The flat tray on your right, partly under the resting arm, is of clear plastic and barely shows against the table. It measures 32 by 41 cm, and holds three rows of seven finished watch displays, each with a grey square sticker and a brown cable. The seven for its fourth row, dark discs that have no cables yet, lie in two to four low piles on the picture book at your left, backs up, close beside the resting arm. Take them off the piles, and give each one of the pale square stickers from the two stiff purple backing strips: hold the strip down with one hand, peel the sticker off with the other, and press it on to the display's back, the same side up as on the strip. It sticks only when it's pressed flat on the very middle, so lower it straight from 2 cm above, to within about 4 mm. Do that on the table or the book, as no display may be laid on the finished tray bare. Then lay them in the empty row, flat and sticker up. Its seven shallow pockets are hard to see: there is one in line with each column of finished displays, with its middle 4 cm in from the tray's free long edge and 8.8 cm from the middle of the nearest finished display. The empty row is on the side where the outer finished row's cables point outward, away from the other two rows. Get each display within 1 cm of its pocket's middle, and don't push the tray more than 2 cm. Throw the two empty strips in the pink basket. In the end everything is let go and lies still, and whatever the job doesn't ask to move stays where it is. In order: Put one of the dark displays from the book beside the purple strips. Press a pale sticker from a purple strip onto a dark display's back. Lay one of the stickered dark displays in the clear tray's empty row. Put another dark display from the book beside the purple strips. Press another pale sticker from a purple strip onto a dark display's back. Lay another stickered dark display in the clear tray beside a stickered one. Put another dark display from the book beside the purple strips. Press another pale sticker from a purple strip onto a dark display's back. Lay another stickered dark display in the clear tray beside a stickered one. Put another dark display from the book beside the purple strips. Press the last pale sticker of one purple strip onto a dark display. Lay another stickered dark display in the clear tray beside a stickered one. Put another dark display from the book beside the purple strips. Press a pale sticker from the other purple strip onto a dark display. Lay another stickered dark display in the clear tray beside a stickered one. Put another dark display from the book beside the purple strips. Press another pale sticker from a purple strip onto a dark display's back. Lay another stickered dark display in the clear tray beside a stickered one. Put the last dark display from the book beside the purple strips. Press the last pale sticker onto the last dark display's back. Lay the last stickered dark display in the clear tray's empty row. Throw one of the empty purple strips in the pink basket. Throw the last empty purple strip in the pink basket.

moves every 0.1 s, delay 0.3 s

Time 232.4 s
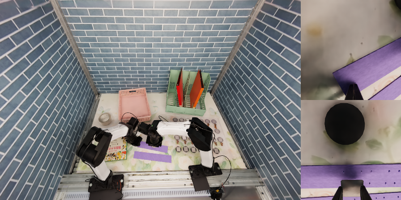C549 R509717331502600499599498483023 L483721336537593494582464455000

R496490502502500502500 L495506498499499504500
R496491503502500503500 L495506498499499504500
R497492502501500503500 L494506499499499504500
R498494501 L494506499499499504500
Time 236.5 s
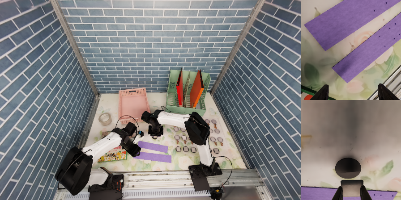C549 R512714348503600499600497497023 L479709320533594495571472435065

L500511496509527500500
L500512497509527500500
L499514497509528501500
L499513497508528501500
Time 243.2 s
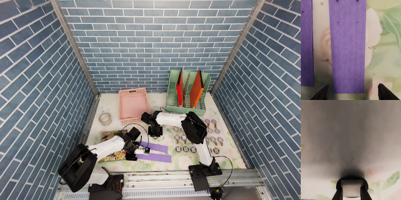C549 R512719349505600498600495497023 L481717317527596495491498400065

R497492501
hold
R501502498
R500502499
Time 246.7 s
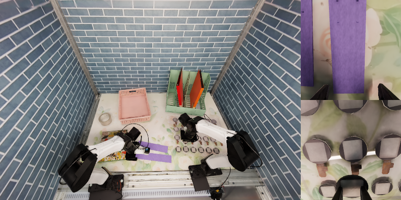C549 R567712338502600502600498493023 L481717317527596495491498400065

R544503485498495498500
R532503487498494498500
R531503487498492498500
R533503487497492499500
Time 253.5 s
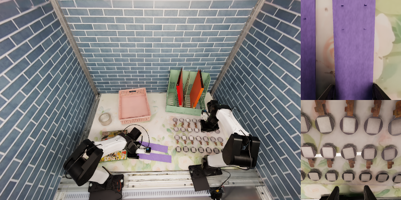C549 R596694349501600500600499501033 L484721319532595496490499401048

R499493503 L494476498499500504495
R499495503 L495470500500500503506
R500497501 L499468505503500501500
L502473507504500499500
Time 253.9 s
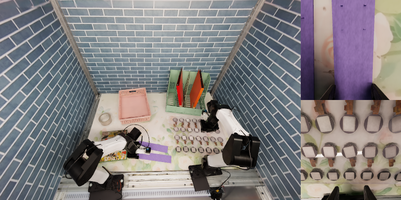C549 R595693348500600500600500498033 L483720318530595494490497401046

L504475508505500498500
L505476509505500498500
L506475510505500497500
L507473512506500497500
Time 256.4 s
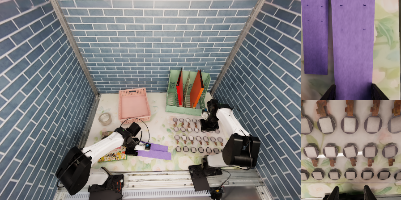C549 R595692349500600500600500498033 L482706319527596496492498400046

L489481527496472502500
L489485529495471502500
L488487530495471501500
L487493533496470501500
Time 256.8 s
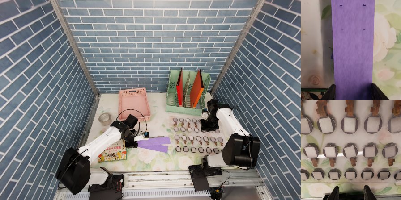C549 R595692349500600500600500498033 L480696330529595506517501401046

L487496535496470501500
L487501537497470501500
L487503539497470501500
L487505540498470501500
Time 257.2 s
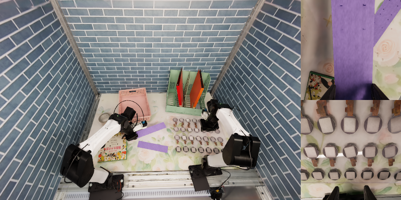C549 R595692349500600500600500498033 L477691341527596512543500410046

L488504543499470501500
L489504544500470500500
L488504545500470500500
L488504545500470500500
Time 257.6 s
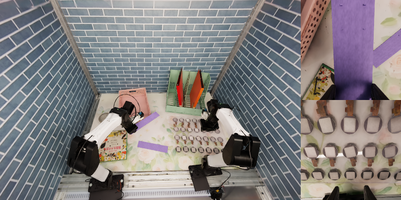C549 R595692349500600500600500498033 L473690353521596517567498426046

L487504545500469500500
L487505544500469501500
L486506542500469501500
L485507541499469501500
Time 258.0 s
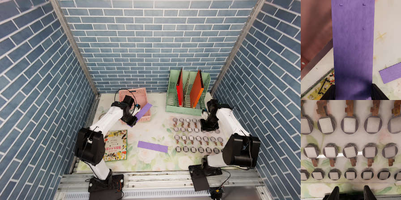C549 R595692349500600500600500498033 L470690366516596522585498448046

L484508540498469501500
L483509540498469501500
L483510538498469502500
L483522534497471502500
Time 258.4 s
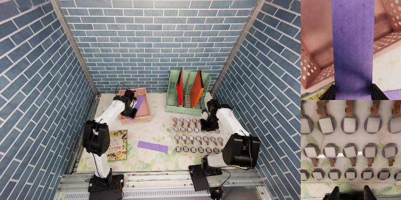C549 R595692349500600500600500498033 L467689380510596527596498473046

L484533530497473502500
L487531518497480502500
L489538509497487502500
L493540507500492502500
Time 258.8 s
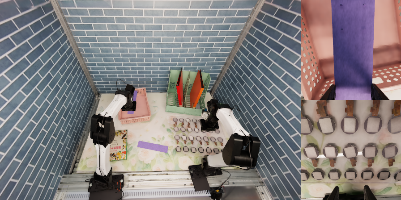C549 R595692349500600500600500498033 L464691393503596529600497500046

L494545506501495502500
L494547505500497502500
L495543507501497502500
L495531508501498502500
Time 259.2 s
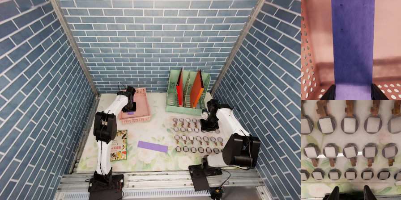C549 R595692349500600500600500498033 L462700396499596526599498512046

L495523506501498502500
L495516504501498502519
L494515502500498502519
L494515500499498502512
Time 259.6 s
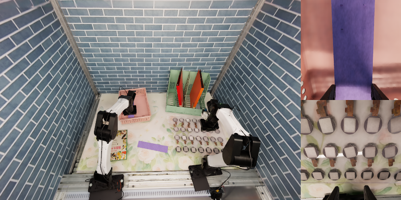C549 R595692349500600500600500498033 L462708396499596526599498513046

L494514499498498502500
L494513499498498502500
L495511499
L497507499
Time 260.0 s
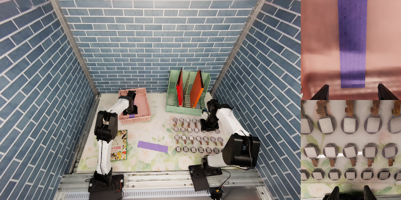C549 R595692349500600500600500498033 L462709397499596528599497513064

L499503499
L500488500
L501477500
L501457500
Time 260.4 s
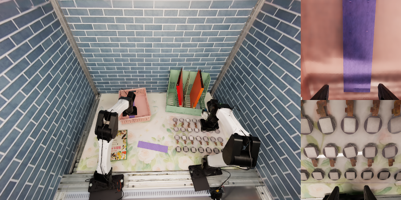C549 R595692349500600500600500498033 L460712397497596526599499515065

L501440502
L501441500
L499450494
L498469489
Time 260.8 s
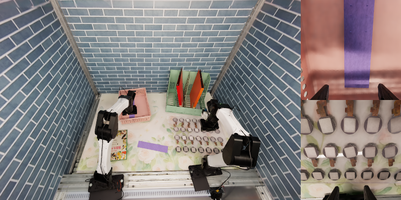C549 R595692349500600500600500498033 L460707397497596526599499515065

L498481489497500501500
L499487492
L499488495
L500487498
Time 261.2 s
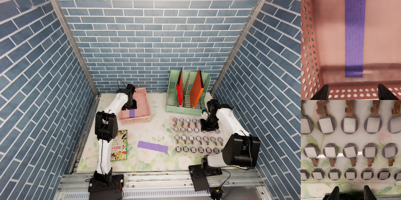C549 R595692349500600500600500498033 L461695399497596527599499515065

L501487499
L501488500
L501491500
L501493500
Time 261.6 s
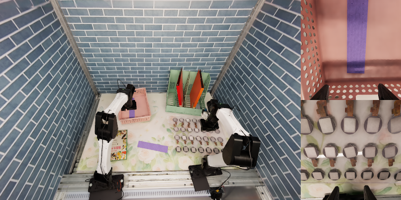C549 R595692349500600500600500498033 L460695397496597525599500515065

L501493500
L501493500
L501494500
L501495501
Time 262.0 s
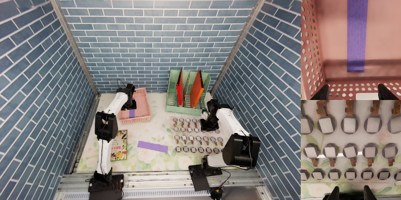C549 R595692349500600500600500498033 L460694397496597525599500515065

L501497501
hold
hold
hold
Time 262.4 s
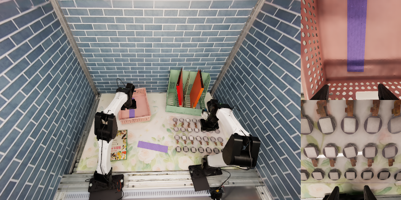C549 R595692349500600500600500498033 L460692397496596526599500515065

L507501491500507499500
L514501482500514499500
L520501473500521499500
L526501471500526499500
L531503471500529499500
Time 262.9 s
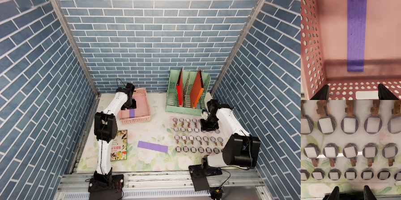C549 R595692349500600500600500498033 L460692396496596526599500514065

L530506472500530499500
L529508471500530499500
L528507470500530499500
L529506470500531498500
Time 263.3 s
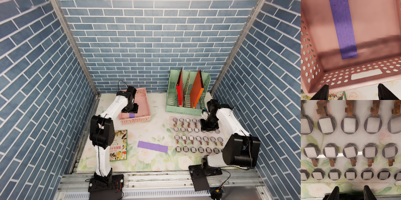C549 R595692349500600500600500498033 L466690386502596527600500492065

L529506470499531498500
L529506469499531498500
L529508468499530499500
L529508466499530499500
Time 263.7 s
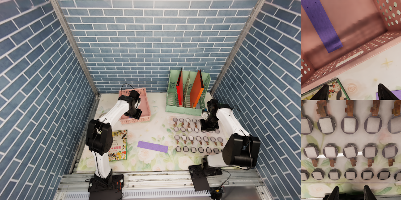C549 R595692349500600500600500498033 L474690377509596525594501465065

L529507466499530498500
L528507467498530498500
L527507466498530498500
L525511465498530499500
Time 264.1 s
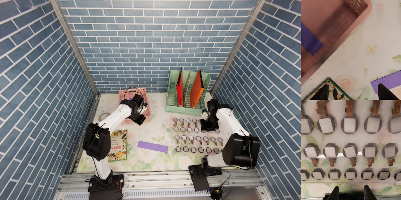C549 R595692349500600500600500498033 L482690367515596522580501441065

L523514462497530499500
L516521463497530499500
L509526465498530498500
L501532469498531498500
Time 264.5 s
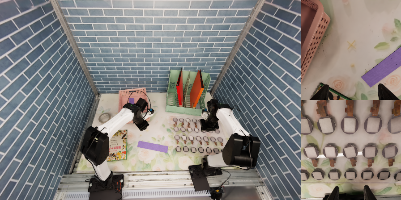C549 R595692349500600500600500498033 L490690357521596517561501421065

L497534474498531498500
L495535478499531497500
L494535479499531496500
L496525484499524496500
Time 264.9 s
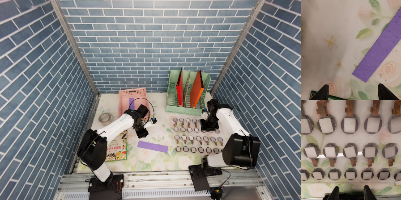C549 R595692349500600500600500498033 L491696347523597509538499408065

L498522488500522496500
L500520489500520495500
L498523487498519496500
L498520487497516497500
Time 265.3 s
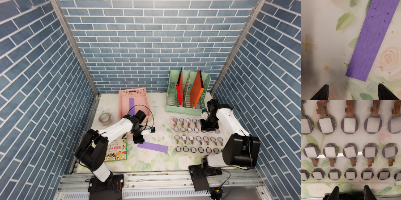C549 R595692349500600500600500498033 L488705341524597502514499401065

L501519490497514497500
L502520490496512497500
L501521490495511498500
L500523489494510498500
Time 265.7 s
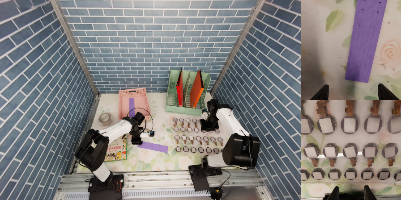C549 R595692349500600500600500498033 L487709340525597500498501400065

L500524489494509499500
L499525488493509499500
L500522488493508499500
L499519488493506499500
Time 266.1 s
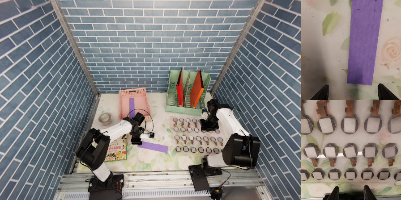C549 R595692349500600500600500498033 L487711340526596500490503401065

L499516488493504498500
L499515487493503498500
L499515487493502499500
L499515487493502499500
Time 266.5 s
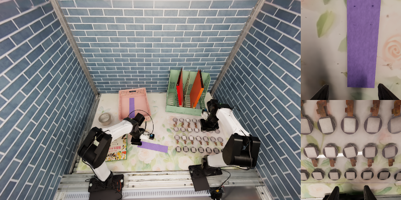C549 R595692349500600500600500498033 L487713340526597499484503401065

L500512489494502499500
L500507493496501499500
L501502497
hold
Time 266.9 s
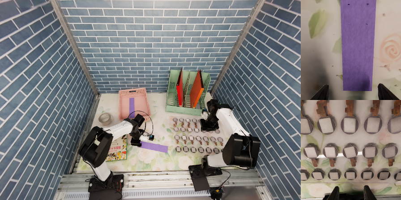C549 R595692349500600500600500498033 L487715338526596495483500401065

hold
hold
hold
L498505499
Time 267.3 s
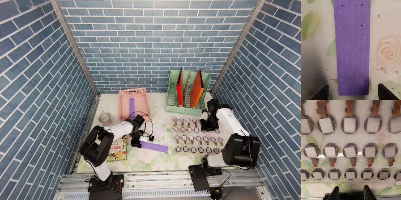C549 R595692349500600500600500498033 L487716337528596493482498402065

L498509500
L498511500
L498511501
L500509502
L500507503
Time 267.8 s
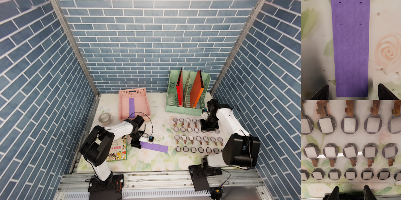C549 R595692349500600500600500498033 L487718336527596492482497402065

L501506503
L500507502
L499506500
L498506499
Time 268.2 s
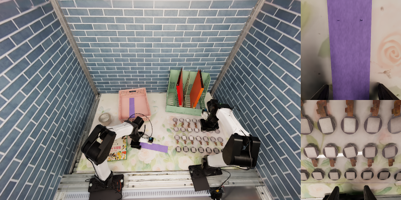C549 R595692349500600500600500498033 L487721336528596492482497402065

L497506497
L497506497
L497506497498499502495
L497506497498499502495
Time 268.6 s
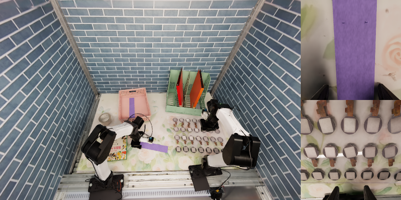C549 R595692349500600500600500498033 L487721337529595494482499402065

L497506497498499502492
L496506497499499503492
L496506497499499503492
L495506497499500503492
L495506497499500504492
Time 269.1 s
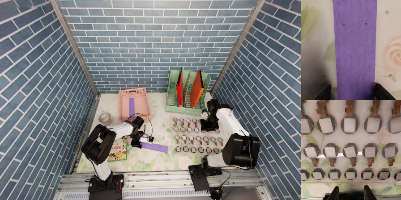C549 R595692349500600500600500498033 L488721337530595494482499402056

L494506497499500504492
L494505497499499504492
L494505498499499504492
L494505498499499504495
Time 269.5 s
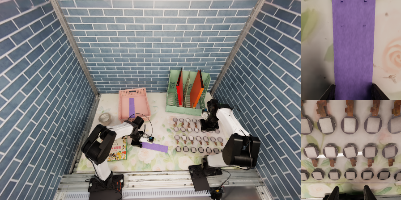C549 R595692349500600500600500498033 L488721337531595493482499402047

L495505498500500504506
L495505498500500504500
L495505498499500503500
L495500499499499503500
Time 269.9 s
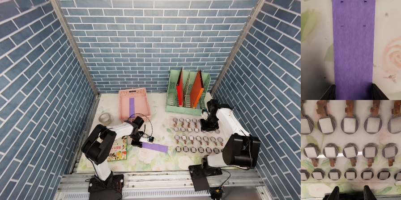C549 R595692349500600500600500498033 L488721337531595493482499402046

L495495499499499503500
L496479499499499503500
L496463499499500504500
L497454501
L500448504
L502457504504500498500
L502469502503500498500
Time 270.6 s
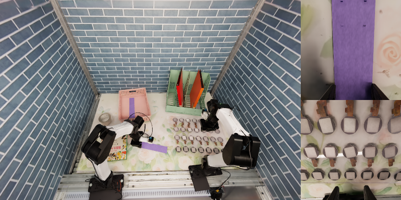C549 R595692349500600500600500498033 L487719336527596490482495402046

L502479501503500498500
L504481504504500497500
L505481506505500497500
L506481507505500497500
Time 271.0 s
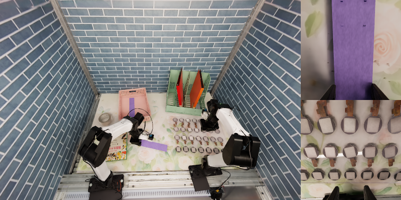C549 R595692349500600500600500498033 L486711336525596489483494402046

L506483507505500497500
L504487506504500497500
L502495502
hold
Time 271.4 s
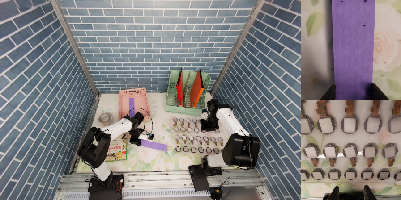C549 R595692349500600500600500498033 L486709337526596491483495402046

hold
hold
L499494507499492500500
L498487514500485500500
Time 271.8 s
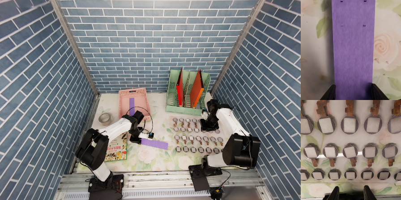C549 R595692349500600500600500498033 L487707338527596493483498402046

L498481520500478500500
L495479523499474500500
L493479523499472501500
L493480523498471501500
L492483523498470502500
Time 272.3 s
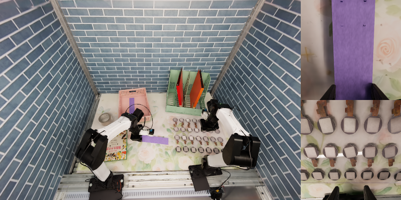C549 R595692349500600500600500498033 L487702342529596497495499400046

L492484524498470502500
L491490527497470502500
L490494529497470502500
L490501531496470502500
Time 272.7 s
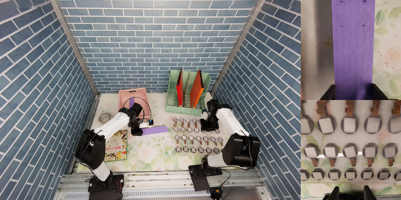C549 R595692349500600500600500498033 L486694349529595506521499402046

L490504531497470502500
L490506533497470502500
L490507534498470502500
L490507536499470502500
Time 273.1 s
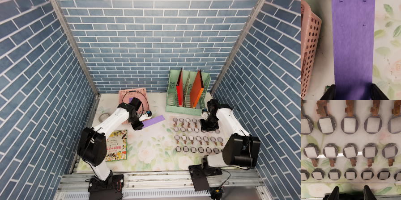C549 R595692349500600500600500498033 L485689358527595513547498412046

L490507536499469502500
L490507537499469502500
L490507537499469502500
L489508536499469502500
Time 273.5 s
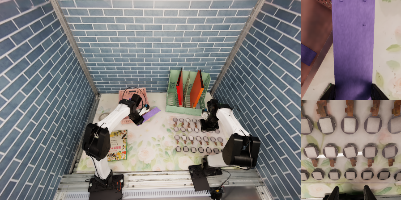C549 R595692349500600500600500498033 L483689368522596518569497428046

L488509535499469502500
L488509534499469502500
L487509534498469502500
L487510534498469503500
